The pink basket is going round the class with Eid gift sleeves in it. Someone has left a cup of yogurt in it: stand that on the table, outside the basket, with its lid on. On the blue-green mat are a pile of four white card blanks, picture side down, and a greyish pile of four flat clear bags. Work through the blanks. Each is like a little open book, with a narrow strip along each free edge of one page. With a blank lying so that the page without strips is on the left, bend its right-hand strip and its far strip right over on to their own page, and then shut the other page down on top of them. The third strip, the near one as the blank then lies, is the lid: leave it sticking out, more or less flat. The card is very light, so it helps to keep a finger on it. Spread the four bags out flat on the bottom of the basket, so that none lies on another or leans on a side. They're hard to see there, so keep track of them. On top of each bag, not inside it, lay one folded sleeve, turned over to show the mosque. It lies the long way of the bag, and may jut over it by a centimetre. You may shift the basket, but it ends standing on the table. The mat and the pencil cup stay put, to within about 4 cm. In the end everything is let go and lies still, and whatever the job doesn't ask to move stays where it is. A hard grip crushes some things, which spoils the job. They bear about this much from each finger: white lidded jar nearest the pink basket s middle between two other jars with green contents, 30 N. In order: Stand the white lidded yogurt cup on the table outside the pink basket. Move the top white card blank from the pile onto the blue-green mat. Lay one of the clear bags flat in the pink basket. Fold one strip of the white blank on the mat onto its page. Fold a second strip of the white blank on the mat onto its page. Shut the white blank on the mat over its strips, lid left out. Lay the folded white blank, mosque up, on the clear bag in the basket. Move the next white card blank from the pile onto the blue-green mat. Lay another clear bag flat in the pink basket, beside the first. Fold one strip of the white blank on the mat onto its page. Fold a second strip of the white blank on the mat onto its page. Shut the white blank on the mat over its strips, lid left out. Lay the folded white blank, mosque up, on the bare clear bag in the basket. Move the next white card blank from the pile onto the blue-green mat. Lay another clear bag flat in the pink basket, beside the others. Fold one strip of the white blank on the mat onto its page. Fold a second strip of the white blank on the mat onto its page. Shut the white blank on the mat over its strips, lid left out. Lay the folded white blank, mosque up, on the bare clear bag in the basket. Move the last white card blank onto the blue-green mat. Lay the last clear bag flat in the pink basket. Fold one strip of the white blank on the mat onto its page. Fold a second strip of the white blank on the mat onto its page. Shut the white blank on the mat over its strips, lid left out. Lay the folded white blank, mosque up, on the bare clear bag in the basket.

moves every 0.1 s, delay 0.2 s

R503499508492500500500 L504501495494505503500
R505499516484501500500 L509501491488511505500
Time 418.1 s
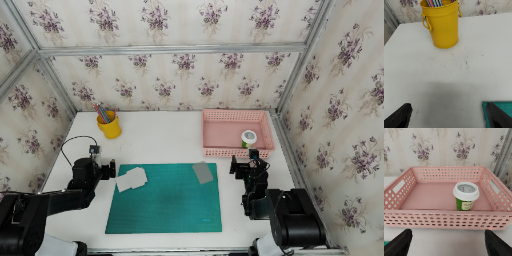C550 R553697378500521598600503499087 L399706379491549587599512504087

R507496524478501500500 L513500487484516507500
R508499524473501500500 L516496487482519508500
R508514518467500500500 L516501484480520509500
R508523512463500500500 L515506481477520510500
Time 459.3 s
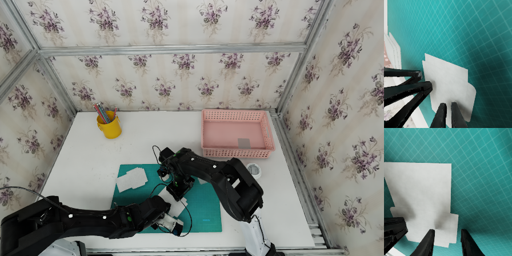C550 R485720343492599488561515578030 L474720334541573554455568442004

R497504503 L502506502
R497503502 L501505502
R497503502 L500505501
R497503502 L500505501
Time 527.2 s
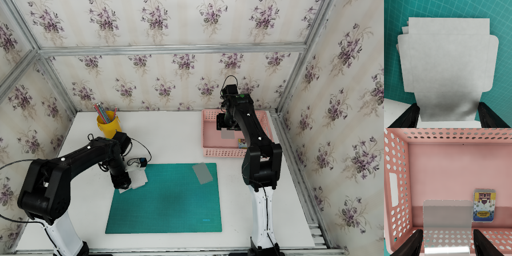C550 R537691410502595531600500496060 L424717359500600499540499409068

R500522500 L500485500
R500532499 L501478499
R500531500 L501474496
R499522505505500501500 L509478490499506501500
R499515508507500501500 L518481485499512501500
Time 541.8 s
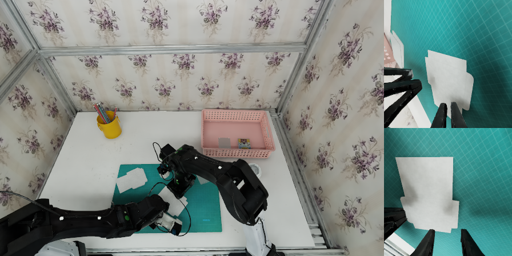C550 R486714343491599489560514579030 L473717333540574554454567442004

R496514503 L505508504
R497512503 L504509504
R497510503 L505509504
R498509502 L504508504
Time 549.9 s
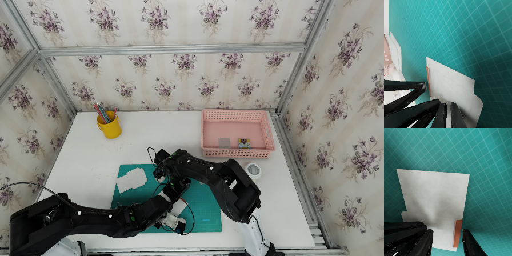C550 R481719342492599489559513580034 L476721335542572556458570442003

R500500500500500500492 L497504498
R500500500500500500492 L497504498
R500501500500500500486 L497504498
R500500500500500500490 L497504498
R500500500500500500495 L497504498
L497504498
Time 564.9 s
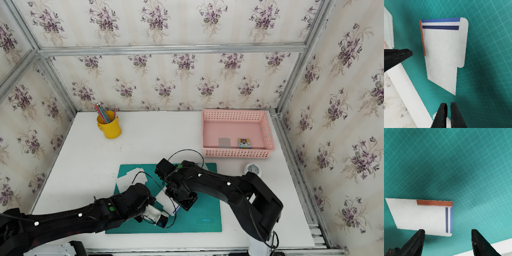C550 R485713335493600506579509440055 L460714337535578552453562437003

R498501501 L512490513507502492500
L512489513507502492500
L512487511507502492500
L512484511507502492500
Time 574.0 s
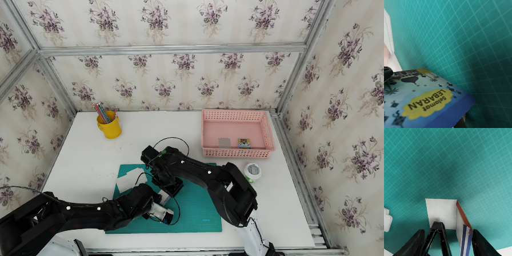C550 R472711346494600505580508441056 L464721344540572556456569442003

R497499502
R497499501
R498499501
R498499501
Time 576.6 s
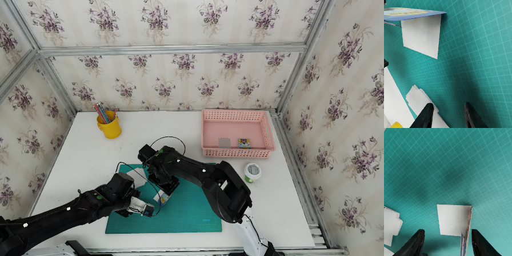C550 R468713350491599507580511441056 L441716340524587542466548419035

R494504503 L469466527503489497510
R496503502 L479467527507493497500
R497504500 L479468525506494497517
R498505500 L474470524505493498517
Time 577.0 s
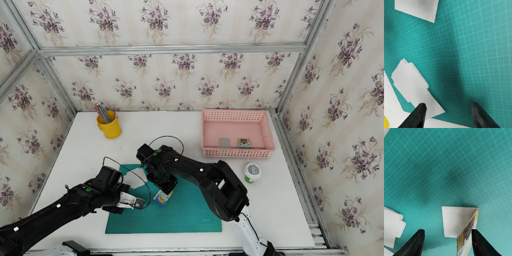C550 R466714351491599507580511441056 L430714341519591536478540411053

R497506501 L465468528504491499510
R497505500 L475471527507494499500
R497505500 L477475525506496500518
R497504500 L478478523506497501517
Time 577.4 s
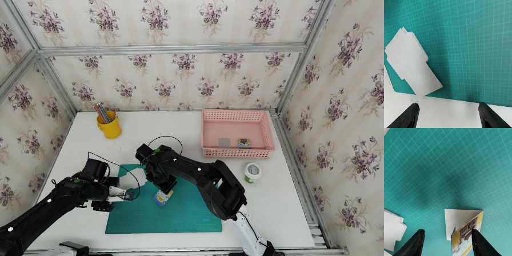C550 R465715352492599506580510441056 L420710342516594531489533406070

R497505500 L476476526506496501509
R497505500 L478476527508497502500
R497504501 L482477526509498502500
R496503501 L484480525509499502500
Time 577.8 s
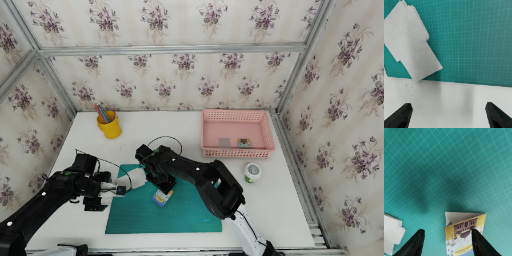C550 R465716352493600506580509441056 L413709342514596525496526404086

R496502501 L486480525510499502500
R496502501 L489481526511500502500
R496504501 L493481527512501503500
R495506501 L495482527513501503500
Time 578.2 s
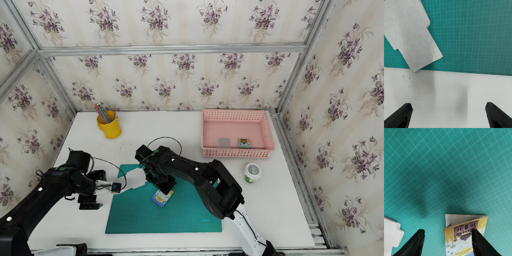C550 R465717352493600506580509441056 L409708342513597522500522403086

R496506501 L495482527513501503500
R496507501 L495482528513501503500
R496507501 L495482528513501503500
R497506500 L495483526513501503500
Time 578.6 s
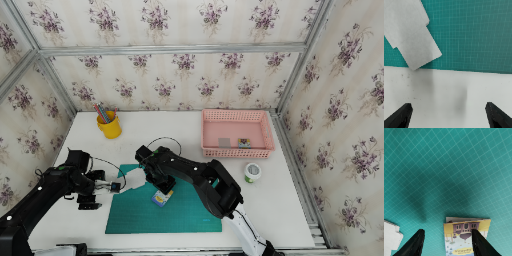C550 R464719353493600506580509441056 L408707342513597521500522402086

R497505500 L496489519510500502500
R498504499 L496493513507500502500
R498504499 L496495508505500502500
R498504499 L497496505503500501500
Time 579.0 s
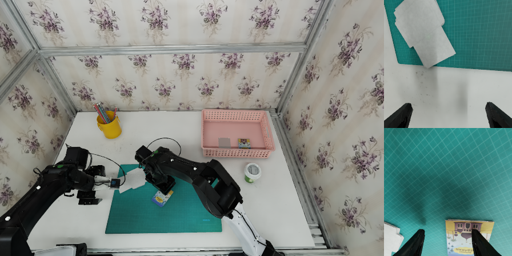C550 R464719353493600506580510441056 L408704347513595528498529404086

R499504498 L499497502
R499504498
R499503498
R500504498
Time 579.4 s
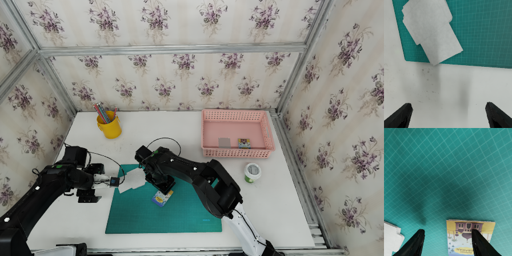C550 R463719353492599506580510441056 L407703349511594532498532405086

R500503498
R501503498
R501503498
R501503498
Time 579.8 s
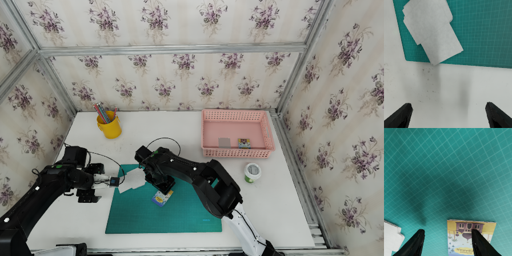C550 R463720353492599507581510442056 L407703349511594532498532405086

R501502498
R501502498
R501502498
R501490498 L506501501496494500500
R501479498 L512502503492487500500
R501468498 L516504506488481501500
R501459498 L516509505485477501500
R503461496504499497505 L514510502483475501500
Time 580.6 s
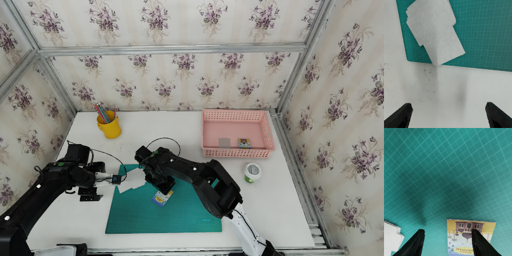C550 R463719353492600506581510443056 L409702350510595530502530405086

R509467492507499493505 L513510499483474502500
R515477486511499487510 L513509499483474502500
R518479484515499484507 L513510498483473502500
R500500500500500500500 L500500500500500500500
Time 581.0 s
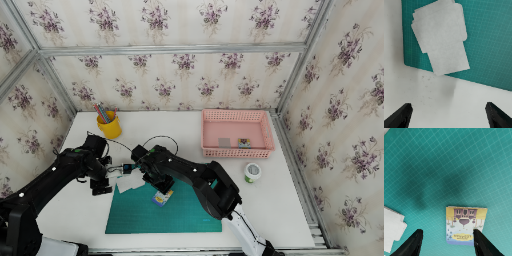C550 R463715351497600507583506445062 L415703354505598519521517404086

R500500500500500500500 L500500500500500500500
R501494500 L501503500
R502494501 L501503500
R501493500 L502503500
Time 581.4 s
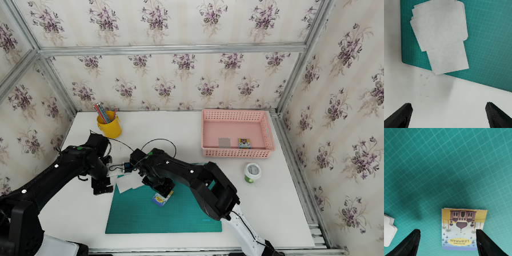C550 R463718350499600506584504446067 L415703353503598517522516404086

R501493501 L502503500
R502493501501501500508 L489503501
R502493501501501500508 L476503501
R501493500 L466503501
R502493501 L463503500
R502482501 L465503499499504499500
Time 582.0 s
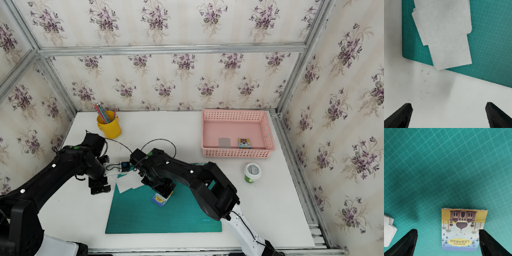C550 R463718350499600506584504446074 L410703354502598517525516404086

R501471501 L466503499499505499500
R500471502 L479503499499505499500
R499466502 L492503499498505498500
R502467499 L502504499498505498500
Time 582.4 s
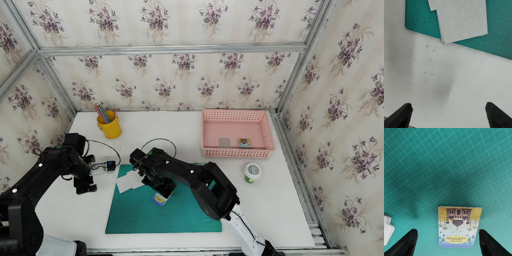C550 R464716349501600506584502446074 L397702354501598518527517405086

R502470499 L504505499498504498500
R505474497508500498500 L505505498498503498500
R508480495512500494500 L504505498498502498500
R509484494513500493500 L503505498498501498500
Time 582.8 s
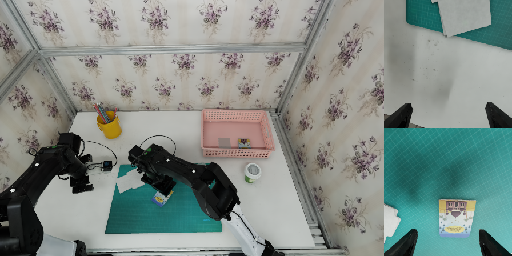C550 R465711349503600506584501446074 L395702355502598518524517404086

R510489495512501493500 L502504498
R511492499511502494500 L502503498
R511492501511502495500 L501502498
R508490501511502496500 L500501498
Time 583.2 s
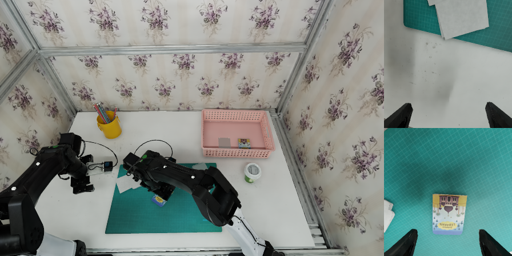C550 R467711345511598515586499448074 L396703355503598517523516404086

R506489501511502498500 L500501498
R505489501511502498500 L500501498
R503489503509502500500 L500501498
R501488505507502501500 L500501498
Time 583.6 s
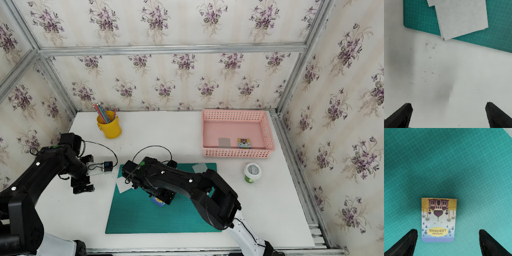C550 R470712344518596522586495449074 L396703355504598517523516404086

R499488506505502503500
R499488505504502503500
R499488505504501503500
R499488504503501503500
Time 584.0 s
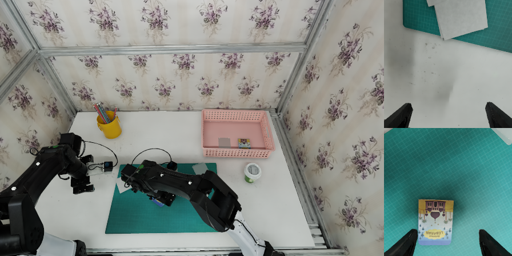C550 R471712343521595525585495448074 L396703354504598517523516404086

R499489504503501503500
R499493503502501502500
R500498502
hold
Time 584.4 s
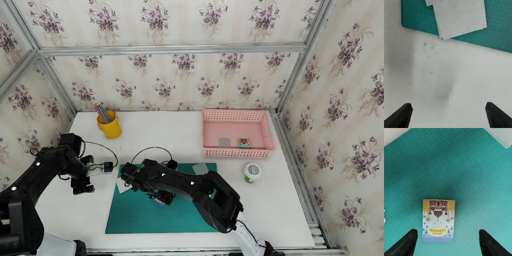C550 R470709344519594528585499448074 L396703354504599516523515404086

hold
hold
R501502500
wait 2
R498509501
R496517502499501500500
R496517502
R496522502
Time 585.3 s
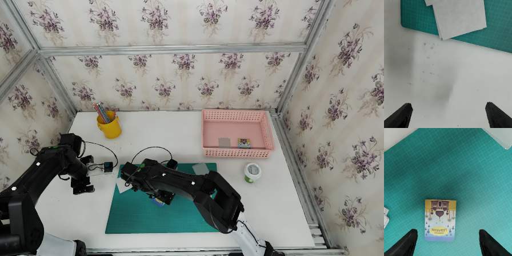C550 R470709345518594528585500447074 L396704354504599516523515404086

R496526501499502498500
R497529501498502497500
R498527501498502497500
R499523501498501498500
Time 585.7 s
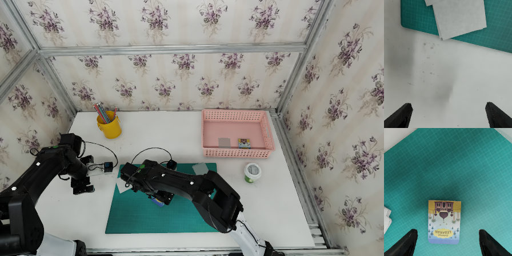C550 R468712345516594529584502446074 L396704354504599516523515404086

R498520501
R498521501
R498520500498501498500
R499521500498501497500
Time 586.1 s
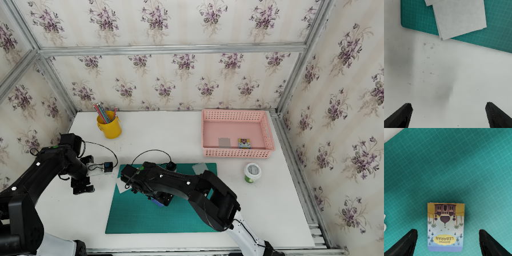C550 R468715346516594529584502446074 L396704354504599516523515404086

R500521500498501497500
R500518500498500497500
R500515500
R500513500
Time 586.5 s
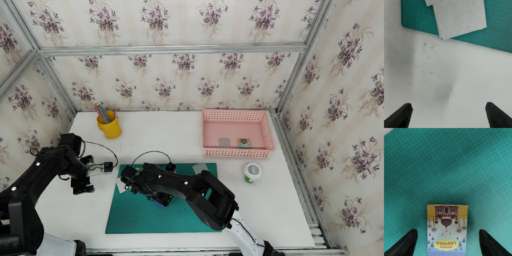C550 R467717346517594529584502445074 L396703354504599516523515404086

R500513500
R500513499
R500511500
R499504500
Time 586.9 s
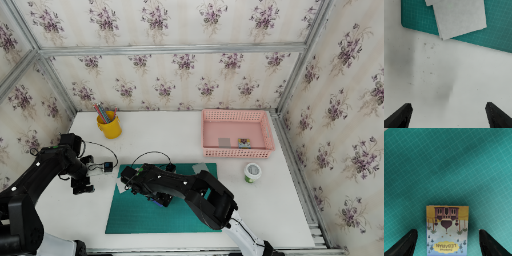C550 R467719346518594528584500445074 L396703354504599517523515404086

R498501501
R498501501
hold
hold
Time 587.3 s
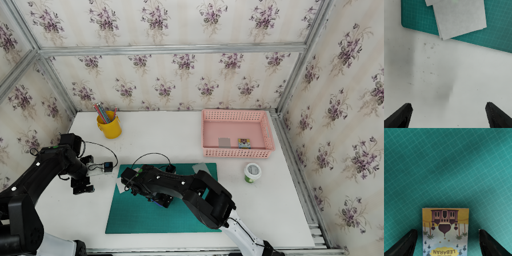C550 R467721346519594528584499445074 L396703354504599517523515404086

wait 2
R500501500500500501495
R500501500500500501495
R500501499500500500494
R502500499499500500494
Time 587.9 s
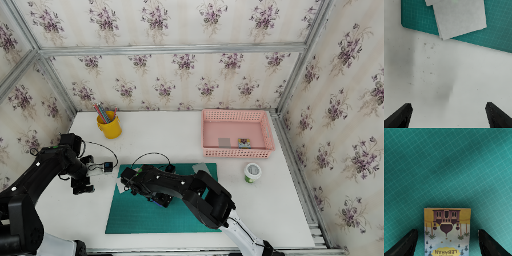C550 R467721347519594528584500445070 L396703354504599517523515404086

R502500499499500500494
R501500498499500500494
R502501498499500500494
R502500498499500500494
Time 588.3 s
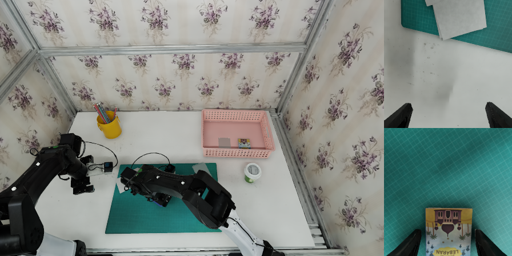C550 R467721347519594528584500445063 L396703354504599517523515404086

R502500499499500500494
R502501499499500499494
R502501499500500499494
R502500499500500499495
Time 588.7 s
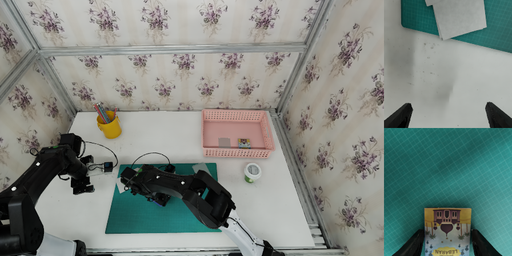C550 R467721346518594528584500445056 L396703354504599517523515404086

R502500499500500499495
R502501499500500499507
R502500499
R511492507500498499500
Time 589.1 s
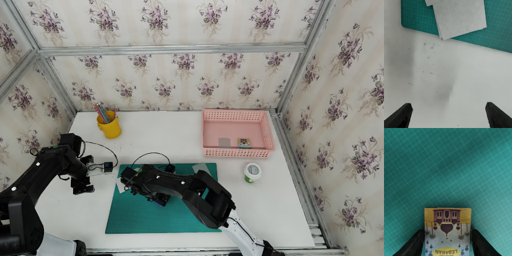C550 R467721346518594528584500445056 L396703354504599517523515404086

R519483515500496500500
R528474523500495499500
R525474522500496500500
R521467522502494501500
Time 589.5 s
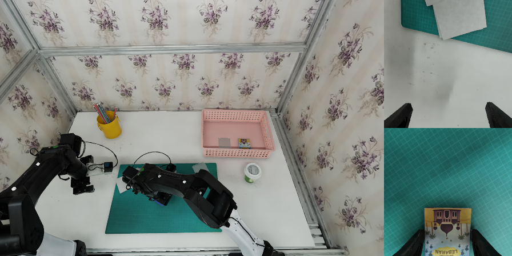C550 R469721348519594527585499447056 L396703354504599517523515404086

R517460520502492502500
R519455522503490503500
R514460518503492503500
R517460520503492503500
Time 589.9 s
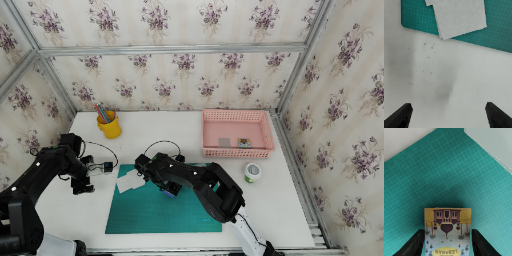C550 R478716355520595526586496449056 L396703354504599516523515404086

R518461519502491502500
R522459522502490502500
R516462518503492502500
R516459520503492503500 L511501500497497500500
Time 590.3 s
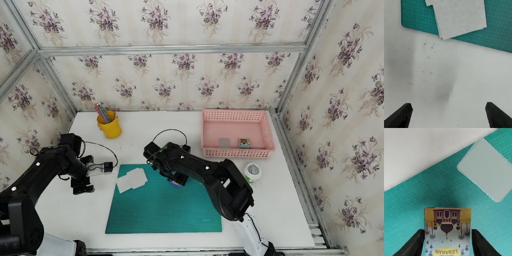C550 R485709362518595527589496454056 L396703354504599516523515404086

R515456521504491503500 L522502500495493500500
R517451525504490504500 L532503501493490500500
R513454521505492504500 L524503502494490500500
R516458523505492504500 L523502504494487500500
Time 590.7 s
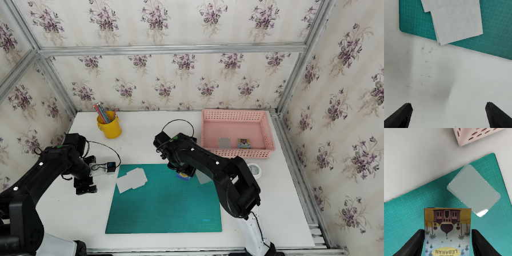C550 R493704367518595526591494459056 L400704353503599514524513404086

R519462524505491504500 L525501504493485501500
R523464528504489504500 L531501504492484501500
R526466533505489504500 L533504504492485501500
R527469535506489504500 L528506503492484501500
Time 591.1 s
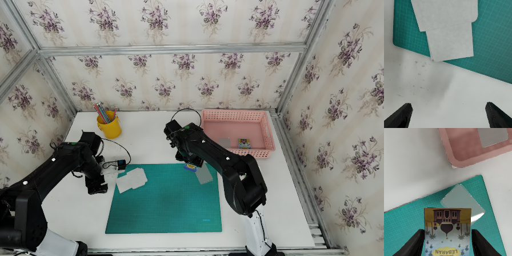C550 R500699374516595526593494464056 L409705353502600508533507406086

R524473535507487504500 L526506503492484501500
R513475527507489505500 L518504504494487501500
R513475530508489505500 L512509505496491500500
R514475534508489505500 L507514507498494500500
